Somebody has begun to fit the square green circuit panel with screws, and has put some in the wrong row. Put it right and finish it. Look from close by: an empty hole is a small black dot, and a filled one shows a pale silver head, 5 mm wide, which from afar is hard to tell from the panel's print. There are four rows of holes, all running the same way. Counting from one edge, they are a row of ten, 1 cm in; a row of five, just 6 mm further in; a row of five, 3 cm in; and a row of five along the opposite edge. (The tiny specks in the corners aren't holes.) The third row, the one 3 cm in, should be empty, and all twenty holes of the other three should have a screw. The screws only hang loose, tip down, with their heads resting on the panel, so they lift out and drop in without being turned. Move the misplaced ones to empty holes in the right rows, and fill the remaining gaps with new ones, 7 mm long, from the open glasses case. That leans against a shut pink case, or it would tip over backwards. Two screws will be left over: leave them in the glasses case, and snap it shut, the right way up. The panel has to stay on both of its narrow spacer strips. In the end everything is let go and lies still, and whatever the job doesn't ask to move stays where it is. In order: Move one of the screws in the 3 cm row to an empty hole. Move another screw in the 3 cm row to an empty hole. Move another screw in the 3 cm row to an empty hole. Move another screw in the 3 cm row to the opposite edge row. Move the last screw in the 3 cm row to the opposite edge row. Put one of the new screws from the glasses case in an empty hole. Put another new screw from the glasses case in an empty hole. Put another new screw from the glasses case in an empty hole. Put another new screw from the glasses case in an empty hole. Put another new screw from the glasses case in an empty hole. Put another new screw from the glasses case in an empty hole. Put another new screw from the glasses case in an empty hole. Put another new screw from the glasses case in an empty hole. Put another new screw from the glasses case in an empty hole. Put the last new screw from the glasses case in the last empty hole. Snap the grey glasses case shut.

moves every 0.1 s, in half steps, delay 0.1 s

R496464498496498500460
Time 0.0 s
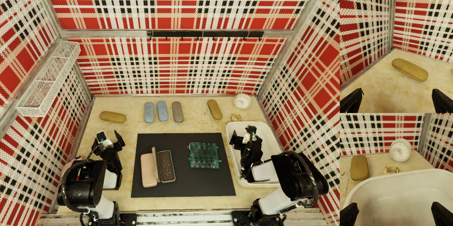C550 R604696386520522596598497480092 L429688371456507589589494545093

R492428494488496501460
R469418481477494502460
R448438470463490502460
R450510465453490502466
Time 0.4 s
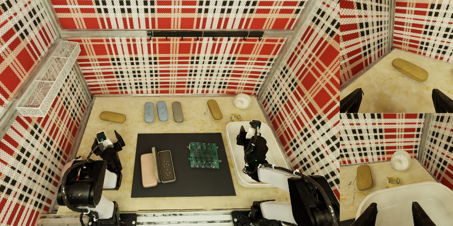C550 R602680386517520596598499483034 L429688371456507589589494545093

R455558451439494497485
R453564442439498497500
R450532447452498499500
R448506446460500501500
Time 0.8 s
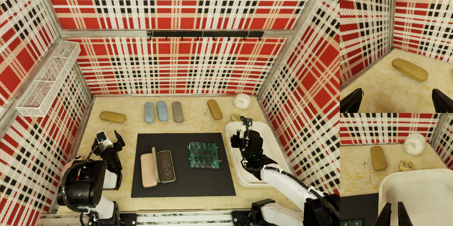C550 R591684380509543590600496492008 L429688371456507589589494545093

R452506443462502501500
R448510442462502500500
R449514440461502499500
R449518440461502499500
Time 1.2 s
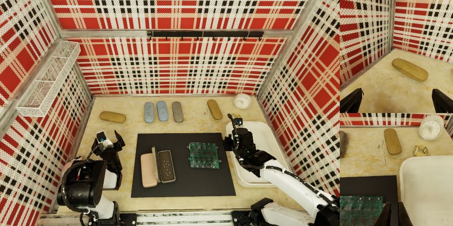C550 R579683372504559581600496499008 L429688371456507589589494545093

R451522441461502499500
R451532441461502497500
R452538443461502497500
R453540446463502498500
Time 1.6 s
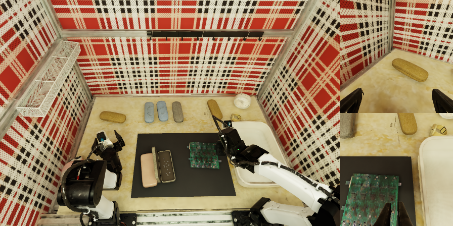C550 R568687364500574568600496504008 L429688371456507589589494545093

R454544449464502500500
R454544453466500501500
R457540459468498502500
R465530467474500503500
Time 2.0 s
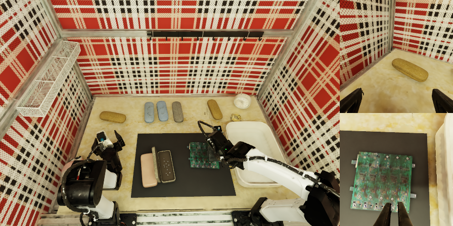C550 R561695357500585553600496507008 L429688371456507589589494545093

R474524476479500503500
R482522482483500503500
R485522486486498502500
R487520489488498503500
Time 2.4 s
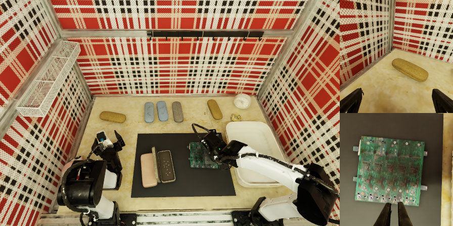C550 R557700353499590544600498508008 L429688371456507589589494545093

R488518492488498501500
R490516493490498502500
R491516496491498500500
R491514496491500500500
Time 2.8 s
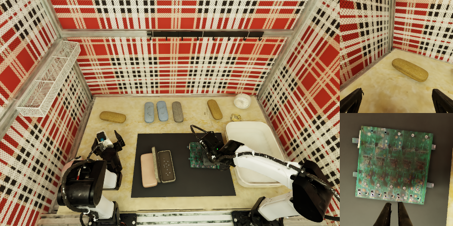C550 R556703352497592539600499510008 L429688371456507589589494545093

R492512498493500501500
R493506501
R496498503
R496496503
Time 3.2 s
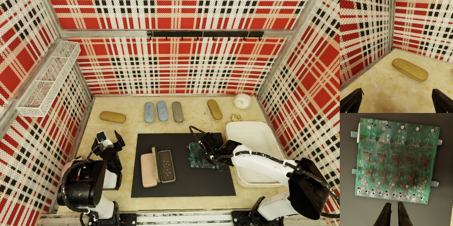C550 R555705351497594535599499511008 L429688371456507589589494545093

R496498503
R496496503
R498496504
R498496504
hold
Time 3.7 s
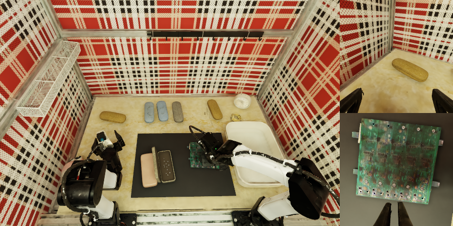C550 R554705351496594535599500511008 L429688371456507589589494545093

hold
hold
hold
R513500500484500497500
R527500500470500494500
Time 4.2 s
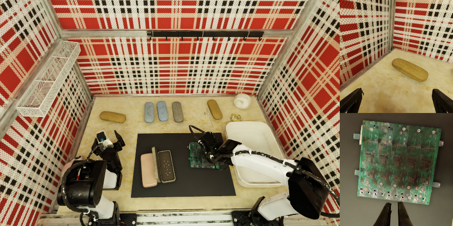C550 R554704351496594535600500510008 L429688371456507589589494545093

R542508500459498493500
R552518489450494494500
R552534479450490494500
R545538475453490495500
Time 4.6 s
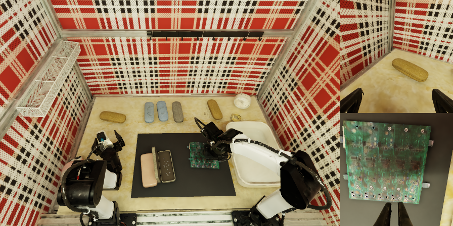C550 R560705355499598519600500505008 L429688371456507589589494545093

R535538473460488496500
R520524476471490499500
R511520481482490500500
R507518486490492502500
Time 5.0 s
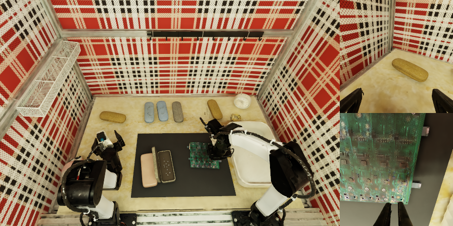C550 R565710354501600502600499507008 L429688371456507589589494545093

R508522488493494501500
R510526489494494499500
R513530486494494499500
R513532486494496499500
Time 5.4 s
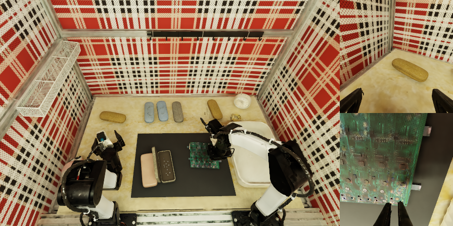C550 R566711354501600501600499508008 L429688371456507589589494545093

R512532488494496499500
R510526489494496499500
R508520488494496499500
R507514486496496500500
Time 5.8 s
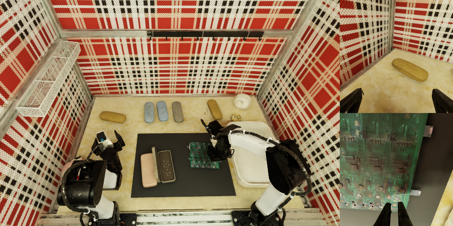C550 R566714355501600501600499509008 L429688371456507589589494545093

R508514484494496499500
R509514482494496499500
R508512484494496499500
R507510486
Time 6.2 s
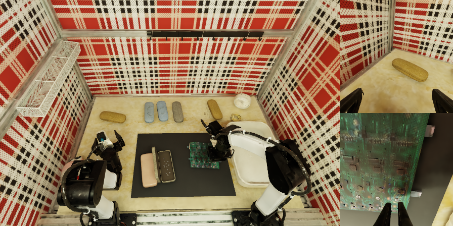C550 R567715354501600499600499510008 L429688371456507589589494545093

R504504491
R503502495
hold
hold
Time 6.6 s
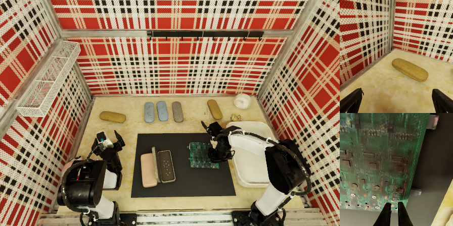C550 R567716353501600498599499511008 L429688371456507589589494545093

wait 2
R499504502
R496510505502500501500
R495516506
R496514505
R497514501
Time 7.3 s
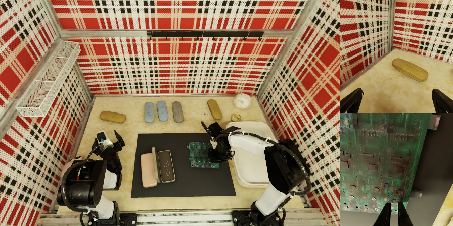C550 R567717353501600498599499511008 L429688371456507589589494545093

R499512497
R499508497
R498504499
R496500503
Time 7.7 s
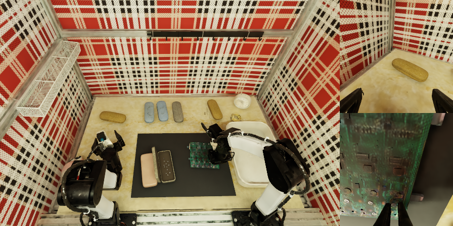C550 R568718352501600498599499511008 L429688371456507589589494545093

R496500503
R496500503
R496500503
R496500503
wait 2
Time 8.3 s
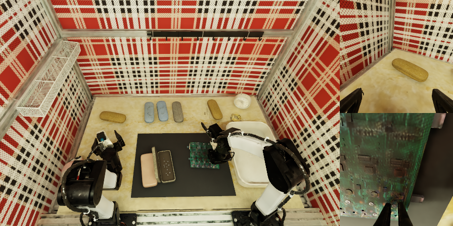C550 R567719353501600499599500511008 L429688371456507589589494545093

hold
hold
R500502500
R501504498
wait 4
R501502498498502499495
R501502498498502499495
hold
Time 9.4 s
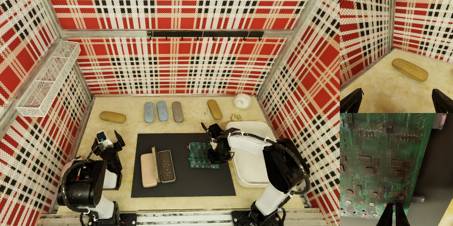C550 R567719353500600499599500511003 L429688371456507589589494545093

hold
hold
R503502499499500497507
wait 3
R499482502504500502500
R498462504509500504500
R498454504513500506500
R498444504514500507500
R505452509513500506500
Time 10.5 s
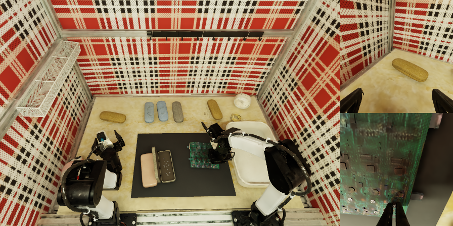C550 R567716353499600501600501510003 L429688371456507589589494545093

R514466511509500504500
R512478499500498500500
R508480488496496498500
R502480486498494499500
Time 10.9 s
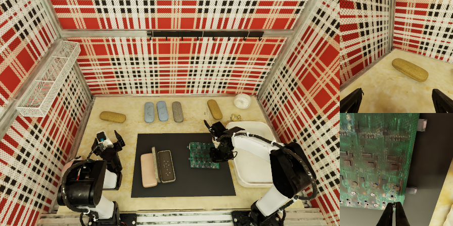C550 R569714353499600501600501508003 L429688371456507589589494545093

R500482487498494499500
R497482488
R496484485500494500500
R495486482
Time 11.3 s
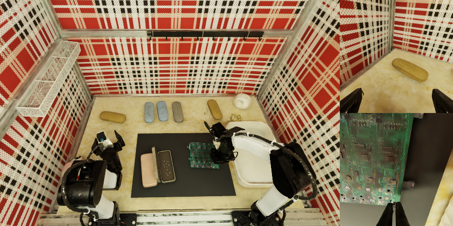C550 R569714350501600498600500509004 L429688371456507589589494545093

R495490482
R494494484
R493488492
R492484498505498503500
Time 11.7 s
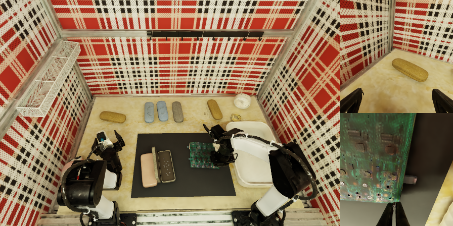C550 R570716347502600495599498510004 L429688371456507589589494545093

R491482505507498503500
R491482505507498503500
R491482505507498503500
R491482505507498503500
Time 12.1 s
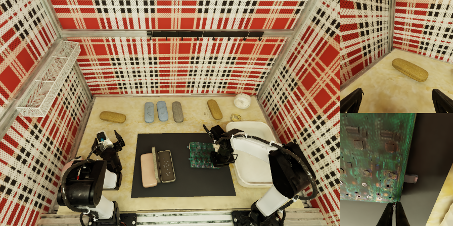C550 R570716347502600495600498510004 L429688371456507589589494545093

R493482505507498503500
R496486505505498503500
R498492504
hold
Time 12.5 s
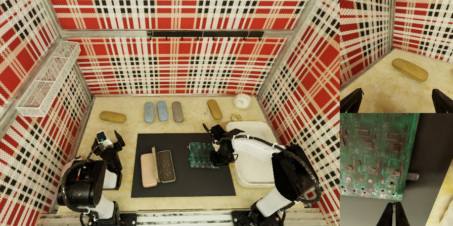C550 R569714348500600498599500510004 L429688371456507589589494545093

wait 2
R497504501
R497510501
R496516500
R497518501
R500520500
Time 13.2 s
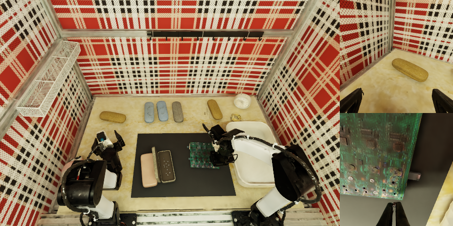C550 R568714348500600499599500511004 L429688371456507589589494545093

R504520497
R505520494
R505520494
R506520492
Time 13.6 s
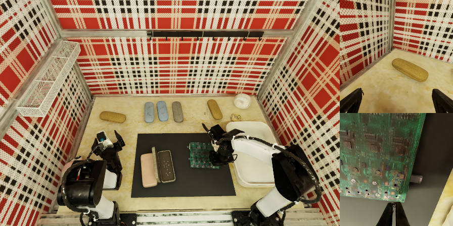C550 R568714348500600500599500511004 L429688371456507589589494545093

R505516494
R504510497
R502504501
hold
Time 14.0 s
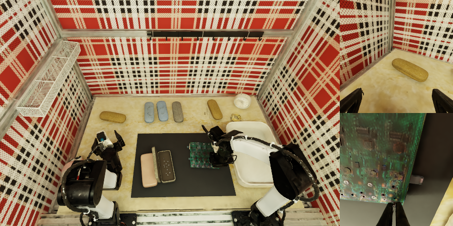C550 R568716347501600498599500511004 L429688371456507589589494545093

hold
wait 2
R503506499500538500500
R503510499498576499500
R500510500500570500500
